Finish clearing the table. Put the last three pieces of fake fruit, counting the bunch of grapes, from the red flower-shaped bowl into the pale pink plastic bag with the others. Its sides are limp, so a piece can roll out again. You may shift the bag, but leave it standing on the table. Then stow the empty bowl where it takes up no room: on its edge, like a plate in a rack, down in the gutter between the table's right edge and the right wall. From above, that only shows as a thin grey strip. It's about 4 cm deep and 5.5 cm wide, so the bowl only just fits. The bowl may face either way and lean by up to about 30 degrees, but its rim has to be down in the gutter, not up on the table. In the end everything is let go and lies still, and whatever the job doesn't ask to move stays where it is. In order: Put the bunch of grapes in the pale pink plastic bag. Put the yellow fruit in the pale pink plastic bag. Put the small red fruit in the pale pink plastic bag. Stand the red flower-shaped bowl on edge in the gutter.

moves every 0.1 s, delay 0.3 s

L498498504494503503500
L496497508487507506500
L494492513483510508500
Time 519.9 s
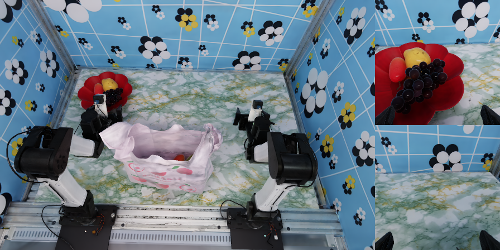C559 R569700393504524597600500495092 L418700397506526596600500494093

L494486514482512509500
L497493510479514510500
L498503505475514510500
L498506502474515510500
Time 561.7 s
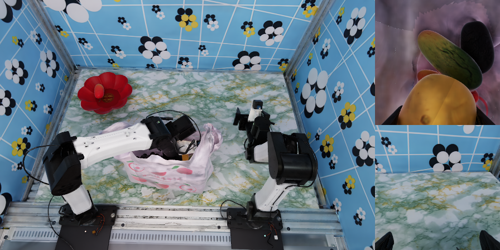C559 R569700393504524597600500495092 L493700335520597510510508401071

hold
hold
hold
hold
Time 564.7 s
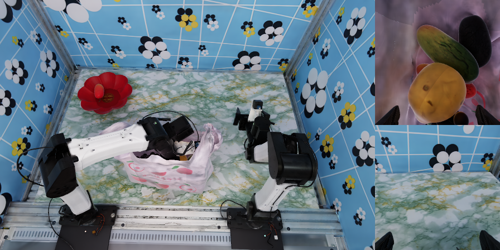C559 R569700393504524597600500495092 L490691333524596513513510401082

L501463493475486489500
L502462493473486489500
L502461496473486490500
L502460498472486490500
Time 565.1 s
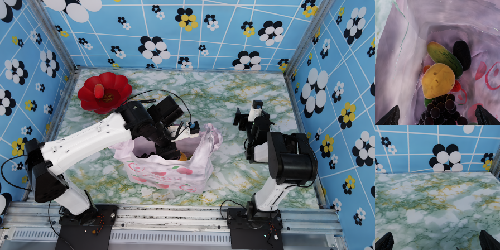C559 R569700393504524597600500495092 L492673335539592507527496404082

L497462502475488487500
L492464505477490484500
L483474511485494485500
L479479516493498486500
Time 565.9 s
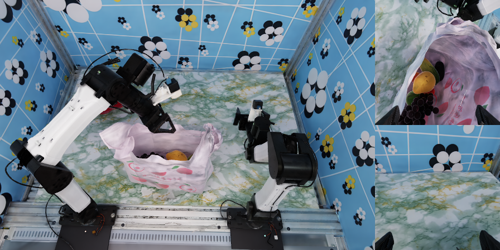C559 R569700393504524597600500495092 L485650345563577496542462418082

L481506518506505499500
L481511519505503501500
L479514520503502503500
L474517527504500505500
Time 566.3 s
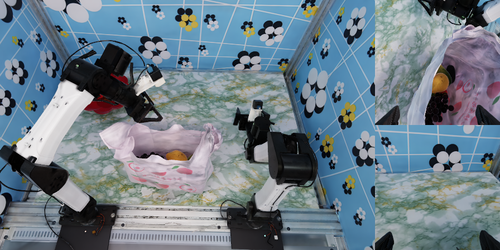C559 R569700393504524597600500495092 L475647354566574506542470414082

L479516523502499504500
L479520525500498506500
L477522528499496508500
L471525535499493510500
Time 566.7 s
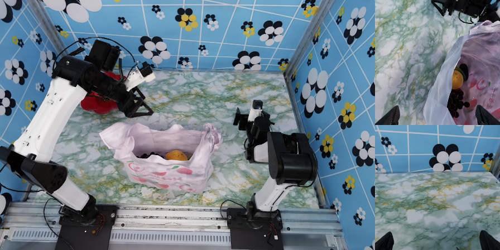C559 R569700393504524597600500495092 L467648360564575512544477413082

L477520529499495508500
L477519527499494508500
L475518528499492508500
L469521533498490509500
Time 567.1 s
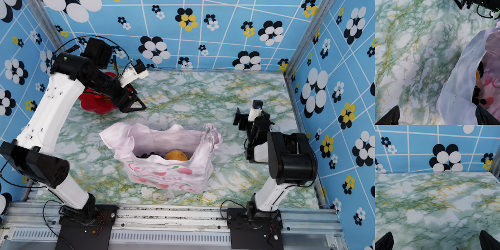C559 R569700393504524597600500495092 L460653368558580517551481416082

L475519529498492508500
L475521529497491508500
L475522529497489508500
L469524534497487509500
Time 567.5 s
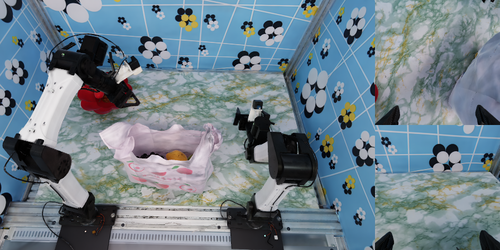C559 R569700393504524597600500495092 L452657376550584522559486421082

L476521528498489507500
L475522530498487506500
L474523530498486506500
L470527533497484507500
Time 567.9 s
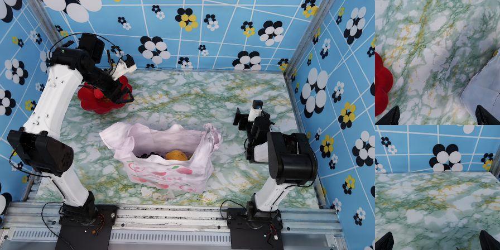C559 R569700393504524597600500495092 L444662383540588525568490427082

L467531536497481507500
L467532537497480507500
L469528535499481506500
L468530535498480506500
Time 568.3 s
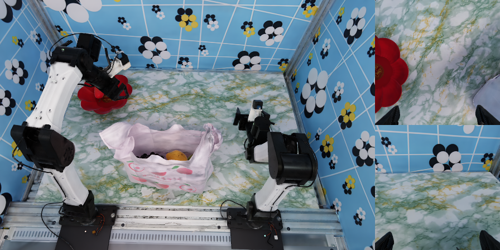C559 R569700393504524597600500495092 L437667389530591529577494437082

L467532535499480506500
L468531533499481506500
L467531533500480506500
L466533533500479506500
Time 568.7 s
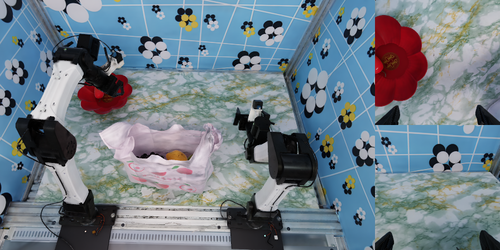C559 R569700393504524597600500495092 L428674398519593532587500451082

L469532531500480505500
L467534532500479505500
L466535532500478505500
L468532531501479505500
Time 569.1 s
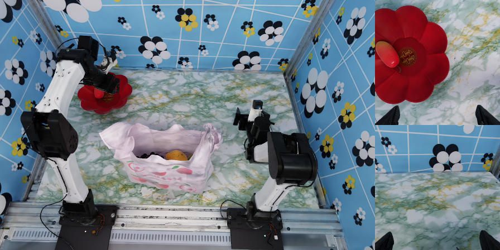C559 R569700393504524597600500495092 L420681406507593536594506467082

L466531531503479505500
L467530530503479505500
L468528529504480504500
L475523523503485503500
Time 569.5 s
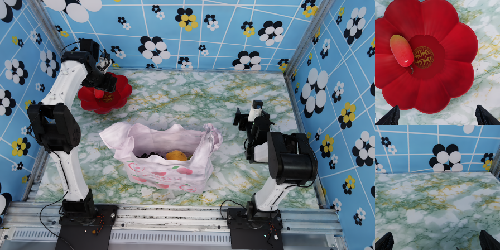C559 R569700393504524597600500495092 L412689412496593536598510484082

L478522520502487503500
L480519518502488503500
L481520518502489503500
L481522515501489502500
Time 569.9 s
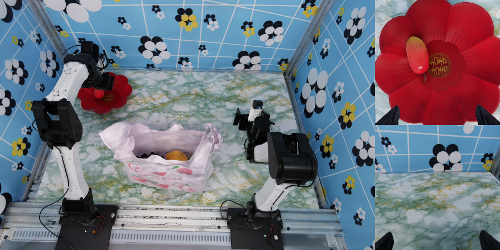C559 R569700393504524597600500495092 L406694418488592537599514498082

L482520513501490502500
L483518513501491502500
L485517512501492502500
L485517512501493502500
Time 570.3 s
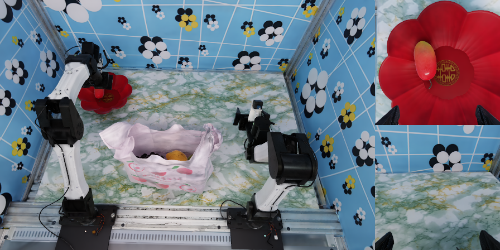C559 R569700393504524597600500495092 L403697421483591538599516506082

L486518511500493502500
L486517510500493501500
L488516508500494501500
L490515506500496501500
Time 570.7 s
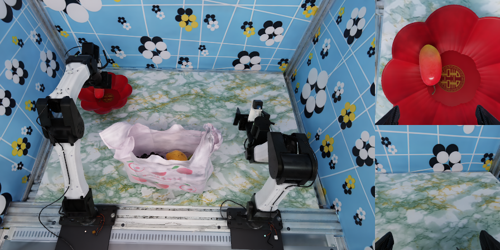C559 R569700393504524597600500495092 L401698423480590539598517511082

L491514505499496501500
L492515504499497501500
L492515503498497501500
L492515503498497501500
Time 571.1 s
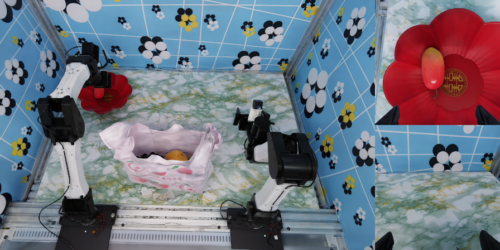C559 R569700393504524597600500495092 L400699424479590539598517513082

L493514503498497500500
L495509502
L497501502
L500496502
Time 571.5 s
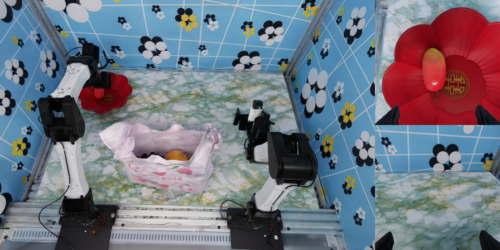C559 R569700393504524597600500495092 L399702425478590537597518515082

L501496502
L501498501
hold
hold
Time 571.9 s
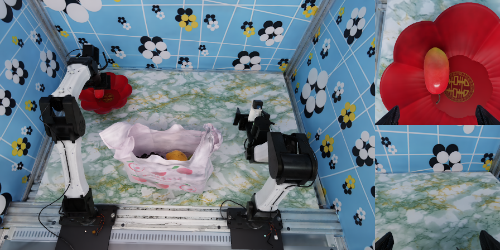C559 R569700393504524597600500495092 L398703425478590537597518516082

L497512506500501500495
L493523511500501500495
L491531514500501500490
L492528510499501500490
L494523509499501500490
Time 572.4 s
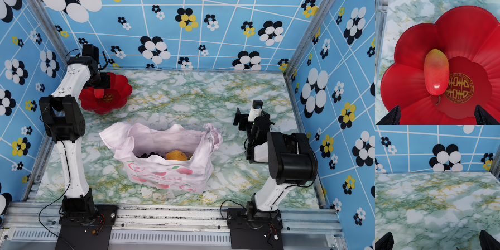C559 R569700393504524597600500495092 L397704427477590538597517516077

L496516510501502500493
L496514511
L496515509
L496515507
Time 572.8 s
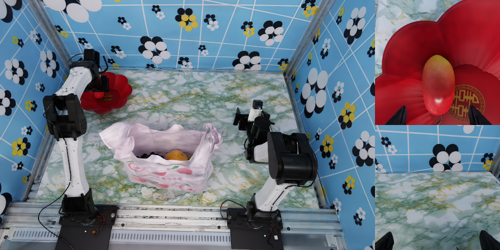C559 R569700393504524597600500495092 L395712429477590537597518518064

L497514506
L498512505
L499511505
L499512505
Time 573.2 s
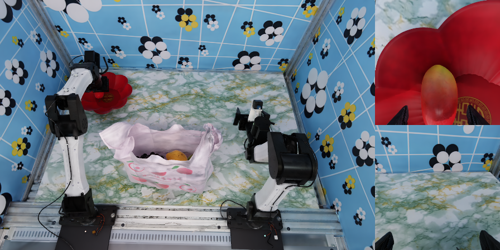C559 R569700393504524597600500495092 L393716432477590538597518518063

L499510504
L499509503
L500506501
L500505501
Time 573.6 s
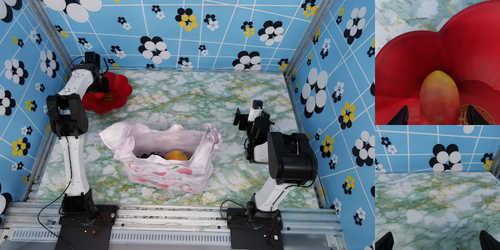C559 R569700393504524597600500495092 L393718433476589538597518518063

L501504501
L501504500
L501505500
L501504499
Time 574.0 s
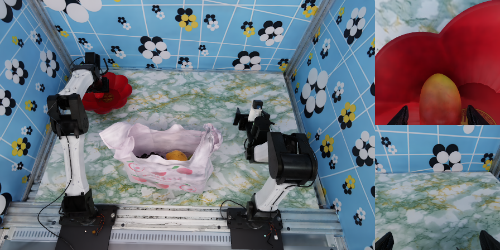C559 R569700393504524597600500495092 L393718433476589538597518518063

L501504499
L501503499
L501502499
hold
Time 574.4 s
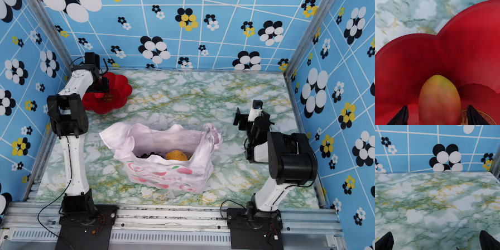C559 R569700393504524597600500495092 L393719434477590538597518516063

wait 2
L500501499499500500495
L500501499499500500495
L500501499499500500490
L500499499500500500490
L500498500500500500490
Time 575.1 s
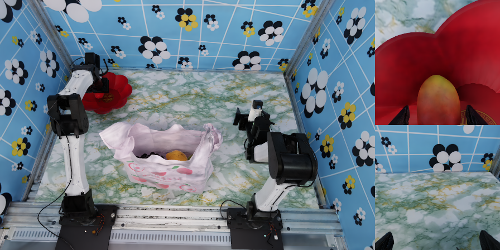C559 R569700393504524597600500495092 L393720433478590538597517516058

L500498500500500500490
L500498500500500500490
L500498500500500500490
L500498500500500500490
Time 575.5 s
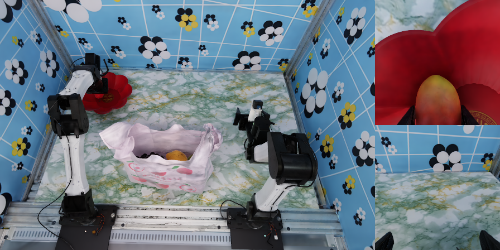C559 R569700393504524597600500495092 L393720433478590538597517516045

L500498500500500500490
L500498500500500500495
L500499500500500500495
L500499500500500500495
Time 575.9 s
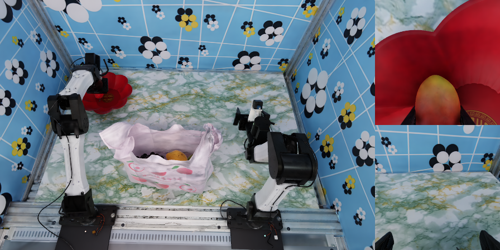C559 R569700393504524597600500495092 L393720433478590538597517516041

L500500500500500500505
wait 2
L500477492
L499454485
L504433477500502500500
L510412473502506499500
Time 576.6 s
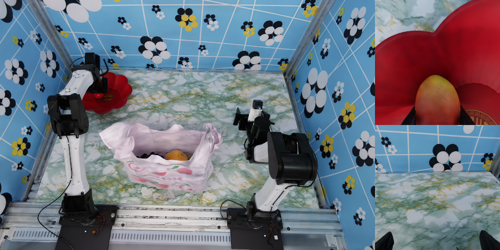C559 R569700393504524597600500495092 L393720433478590537597517516041

L509422482504505499500
L519428477503510497500
L529440470499516496500
L540448459495522494500
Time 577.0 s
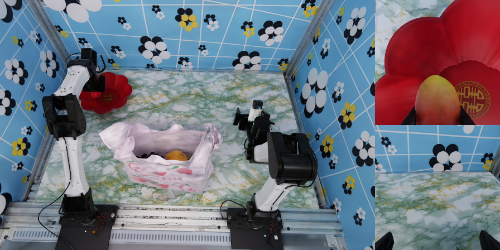C559 R569700393504524597600500495092 L394704427480591536598517512041

L547447455495526493500
L550453458496526493500
L549462460496525493500
L542473464496522494500
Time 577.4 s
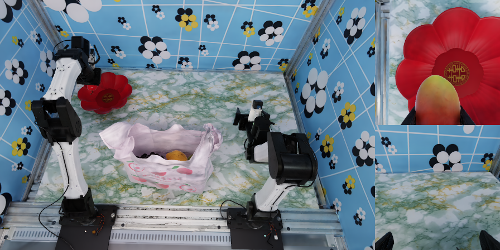C559 R569700393504524597600500495092 L400688419489592537599513498041

L539478464496522494500
L539478464497522493500
L538476466499521493500
L540474466500521493500
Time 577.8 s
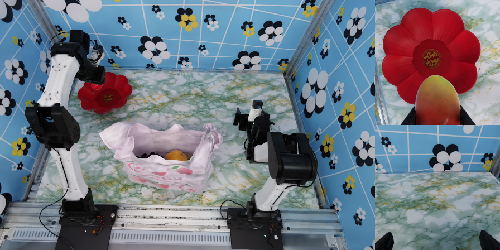C559 R569700393504524597600500495092 L412678411502593536597507476041

L542474465501521493500
L540476466501520493500
L541477465501520492500
L540477464502521492500
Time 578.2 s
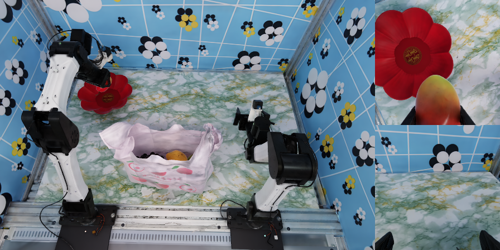C559 R569700393504524597600500495092 L421672403514593533591501458041

L539479465502520492500
L540478464502520492500
L541478464503520491500
L541479463503520491500
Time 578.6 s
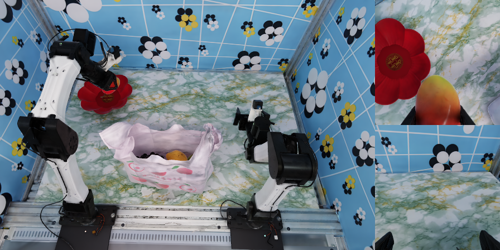C559 R569700393504524597600500495092 L431667395525592530582497442041

L541479461503520491500
L542478461503520491500
L542479460503520491500
L531484468502515493500
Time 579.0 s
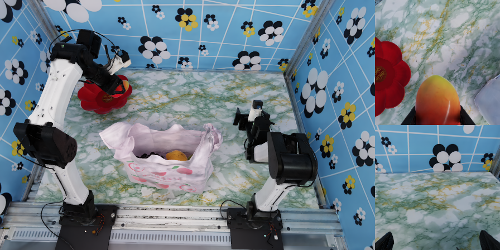C559 R569700393504524597600500495092 L442662387536589527570494429041

L530485468502514493500
L531485466502514493500
L537484461503516493500
L532484466503514493500
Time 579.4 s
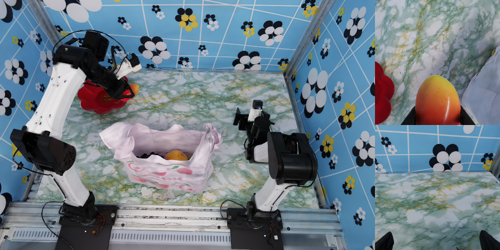C559 R569700393504524597600500495092 L452657380545586524558492419041

L531484466503514493500
L531485466502514494500
L535486462502515494500
L530487466502513495500
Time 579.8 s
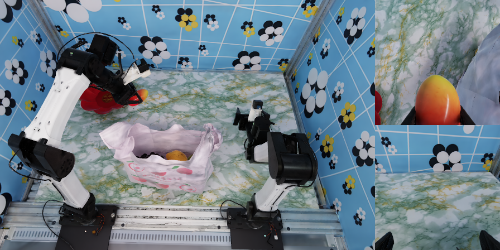C559 R569700393504524597600500495092 L461654371551584519546492412041

L528489465501512496500
L528491463501511497500
L531493460501512498500
L524494465500510498500
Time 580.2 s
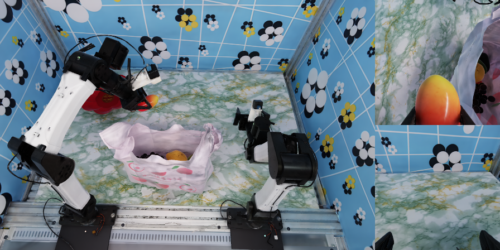C559 R569700393504524597600500495092 L470652363555582514535492406041

L517497471501506499500
L512502475501504501500
L510504477501503502500
L510502480502503501500
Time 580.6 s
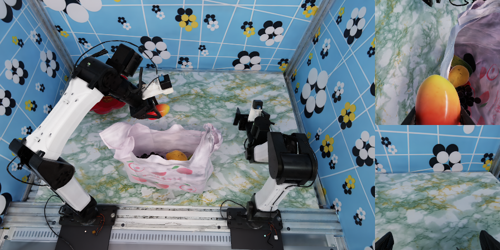C559 R569700393504524597600500495092 L479651354557582506522492403041

L507500484
L505500487502501500500
L505498488
L505498488
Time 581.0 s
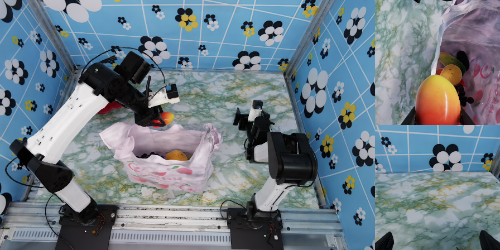C559 R569700393504524597600500495092 L482654348554584503518492402041

L505499488502501499500
L505499488
L504497490
L502496492
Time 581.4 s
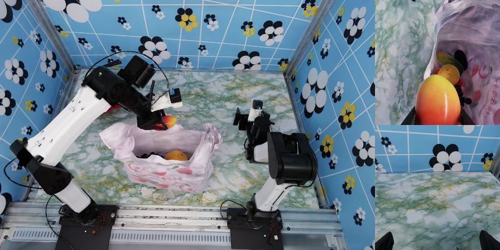C559 R569700393504524597600500495092 L484656346552585502517492402041

L500495494
L500495494
L500495494
L500495494
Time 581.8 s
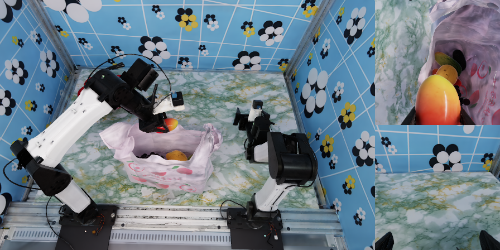C559 R569700393504524597600500495092 L485656345552585502516493402041

L500495495
L501496497
hold
L501502500
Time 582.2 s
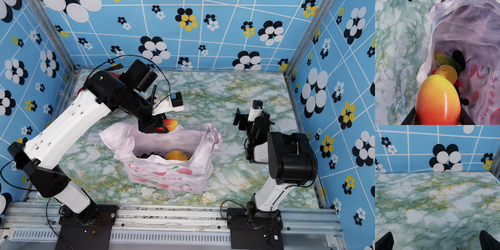C559 R569700393504524597600500495092 L484655343553584504516494401041

L500502501
hold
hold
hold
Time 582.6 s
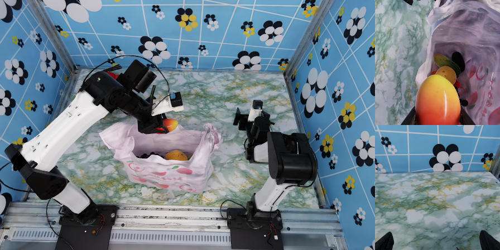C559 R569700393504524597600500495092 L485654343554584504516494402041

L502514493500500506500
L504527486501499510500
L505535482502498513500
L503536486504497513500
L501534493506495513500
L499532496507494511500
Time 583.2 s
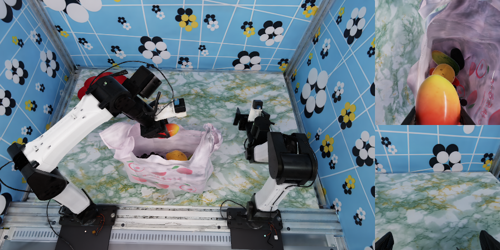C559 R569700393504524597600500495092 L486662338546589502515494401042

L498532500508495511500
L497530504508496511500
L497524507509496509500
L498521507508497508500
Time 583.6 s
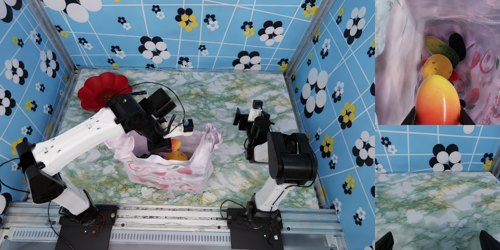C559 R569700393504524597600500495092 L486675333533594506517500401042

L498518506506498506500
L499516506505498506500
L500515506504498506500
L500515505503499506500
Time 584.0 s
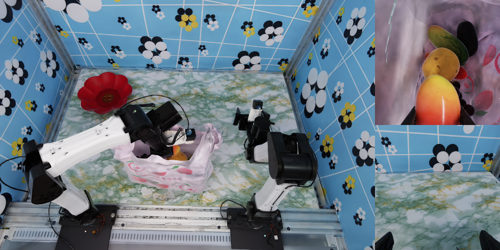C559 R569700393504524597600500495092 L485681334525596513518509402042

L500517505502499507500
L499518504502499507500
L499517503502499507500
L498517502502499507500
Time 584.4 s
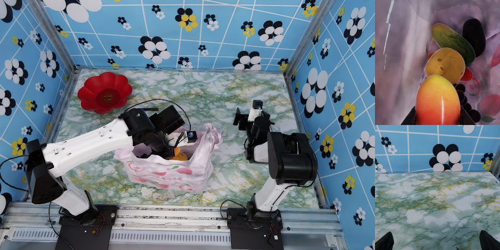C559 R569700393504524597600500495092 L486684335522596517518513402042

L498513503501499506500
L498511502500499505500
L498509502500499504500
L498508501500500503500
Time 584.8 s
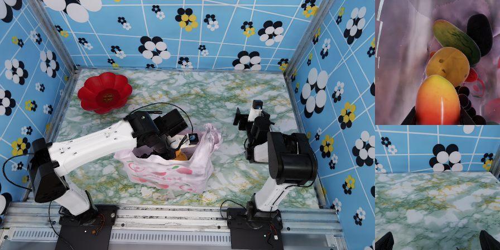C559 R569700393504524597600500495092 L486687336519596519517516403042

L498508501500500503500
L498508501499500503500
L498506500499500503500
L499505500
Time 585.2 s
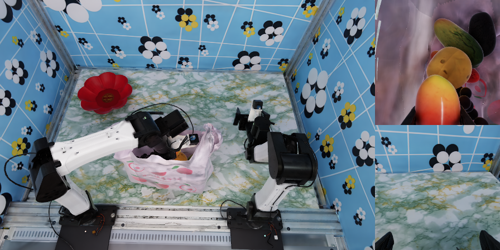C559 R569700393504524597600500495092 L486687336518596520517517403042

L498502500
hold
hold
L499500499500500501514
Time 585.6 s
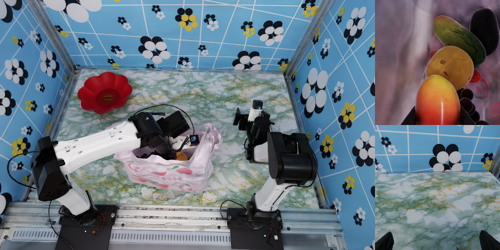C559 R569700393504524597600500495092 L486689336516597519517517403042

L499499499500500501514
L499499499500500501510
hold
hold
